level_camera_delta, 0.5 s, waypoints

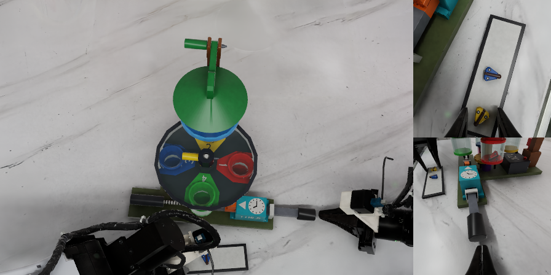R 232 827 211, -88 40 24, 26 0 97, 0. L -41 832 126, 45 87 17, 36 0 -93, 31. Camera 853, 1 91 41, 100 -1 0

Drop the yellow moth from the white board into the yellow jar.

R500500500 L501504502501500499499
